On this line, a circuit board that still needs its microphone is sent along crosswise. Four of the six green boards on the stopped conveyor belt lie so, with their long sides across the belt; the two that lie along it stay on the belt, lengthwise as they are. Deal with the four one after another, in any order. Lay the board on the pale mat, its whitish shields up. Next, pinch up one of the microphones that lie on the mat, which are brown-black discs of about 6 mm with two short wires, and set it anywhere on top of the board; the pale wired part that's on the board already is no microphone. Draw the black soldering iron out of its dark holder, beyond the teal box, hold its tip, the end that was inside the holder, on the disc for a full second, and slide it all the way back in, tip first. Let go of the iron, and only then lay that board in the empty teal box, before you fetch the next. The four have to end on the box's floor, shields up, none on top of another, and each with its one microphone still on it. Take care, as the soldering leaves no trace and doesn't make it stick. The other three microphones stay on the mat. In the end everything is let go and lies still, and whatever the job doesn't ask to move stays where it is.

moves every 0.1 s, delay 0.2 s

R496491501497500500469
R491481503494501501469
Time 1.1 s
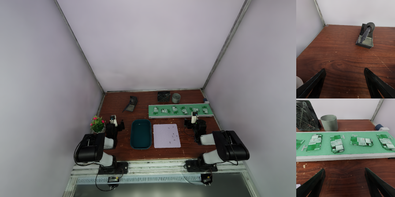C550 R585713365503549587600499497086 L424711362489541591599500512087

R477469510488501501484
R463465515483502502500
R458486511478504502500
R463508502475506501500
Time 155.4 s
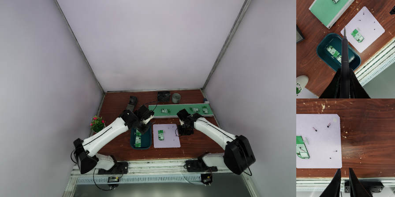C550 R560707329499600504600501502016 L491675327518596523572503431016

L518515484493499509490
L513517489494499508490
L508517493495500507490
L507514494495500506490
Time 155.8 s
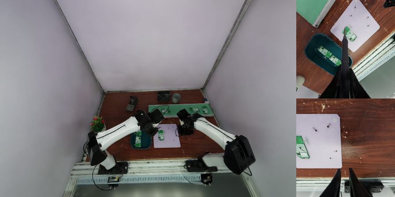C550 R560707329499600504600501502016 L501681322511598514570503428016

L506509494496501504490
L504507494497501503490
L501505495498500502490
L501504496498500502490
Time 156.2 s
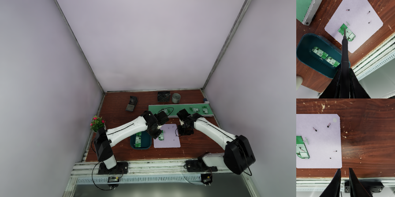C550 R560707329499600504600501502016 L504687321506599509569503427016

L501504497
L501505497
L501504497499500502490
L500503496
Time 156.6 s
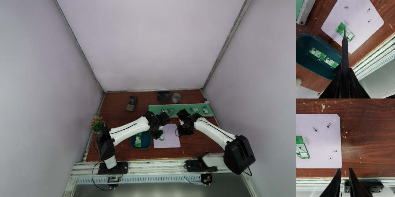C550 R560707329499600504600501502016 L506689321505600508568502427016

L498502497
L497499497
L495497497
L495497497
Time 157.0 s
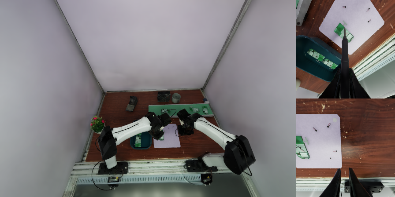C550 R560707329499600504600501502016 L507691321505600507568502427016

L495497497
L494497497
L495497497
L495497497
L495497498
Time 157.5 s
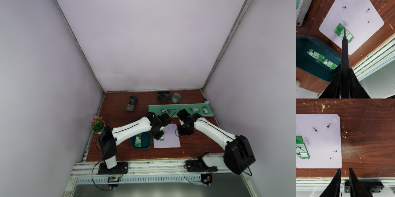C550 R560707329499600504600501502016 L507691321505600507568502427016

L496497499
L497497500
L499497501
L499497501
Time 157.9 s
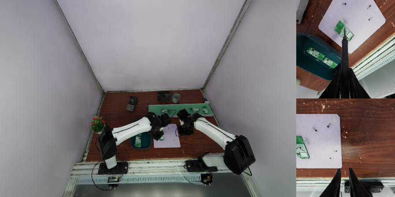C550 R560707329499600504600501502016 L506691320503600506568503427016

L500497501
L500497501
L500497501
L500498501
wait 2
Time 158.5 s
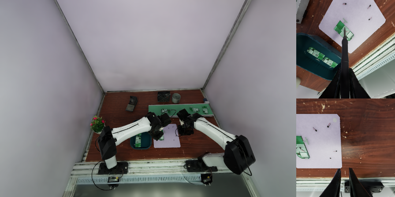C550 R560707329499600504600501502016 L506690320503600507568503427016

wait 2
L500502499499501501490
L499505497
L499505496499502502490
L498507496498502502490
L497508496498501503490
L496509496498501503490
L495510496498501503490
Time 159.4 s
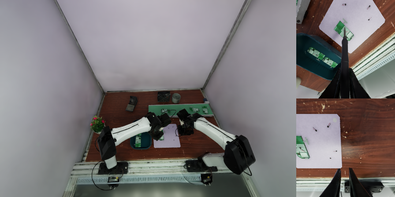C550 R560707329499600504600501502016 L506690320503600507568503427016

L495511496497501504490
L495511496497501504490
L496510496498501504490
L496510496498501504490
L496510496497501504490
L496510496497501503490
L496510497498501503490
L497509497498501503490
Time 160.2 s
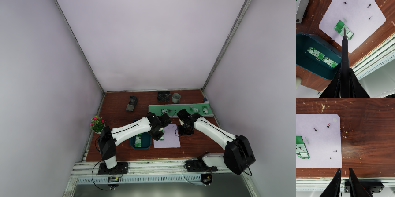C550 R560707329499600504600501502016 L505691319502600507568503427016

L499506498
L501504499
L501503499
L501502499
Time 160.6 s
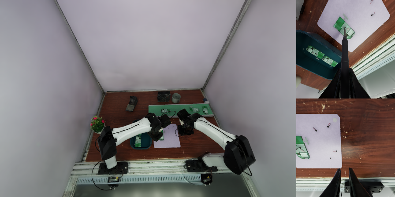C550 R560707329499600504600501502016 L504692319500600505568504427016

hold
hold
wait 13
R500500500500500500540 L501497501501500499490
R501500500500500500540 L502493502501500497490
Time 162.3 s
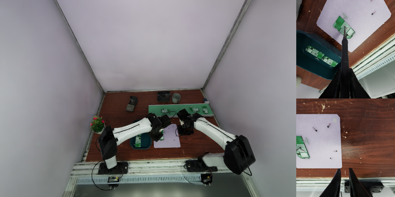C550 R560707329499600504600501502016 L504693319500600505567504426016

R500500500500500500521 L499479499503498496490
L496465497506496494490
L496464497506496494490
R506499505 L488455500509494491490
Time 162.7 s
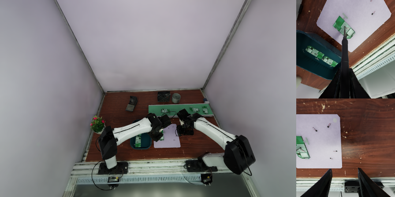C550 R560707329499600504600501502055 L505692318500600505567504426016

R512498510 L479451505512492490490
R517497514500501500500 L471449508514490490490
R523497519 L463460514514489491490
R527496523499499499500 L457475520513488493490
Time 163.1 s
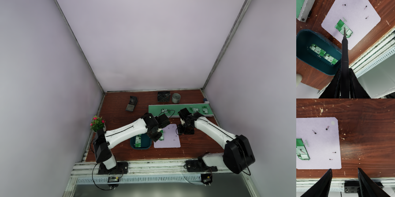C550 R562706332498600504600502498055 L502681316508599512569503428016

R531496527 L453487527513488494490
R522497519499497499500 L468490524511491495490
R523498518499496500500 L473492526512494493490
R525498519499497500500 L474494529513495492490
